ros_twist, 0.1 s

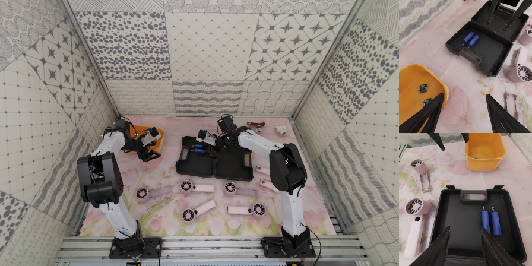R 404 29 108, 5 73 -68, 99 -11 -5, 49. L 398 270 126, 29 -64 -71, -89 -45 5, 77. Camera -120 62 886, 64 -1 -77, -1 -100 1

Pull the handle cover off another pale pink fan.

right_twist: {linear: {x: -0.095, y: -0.017, z: 0.014}, angular: {x: -0.01, y: 0.02, z: 0.04}}
right_gripper: {position: 0.051}
left_twist: {linear: {x: -0.112, y: -0.088, z: 0.004}, angular: {x: -0.02, y: -0.02, z: -0.06}}
left_gripper: {position: 0.078}
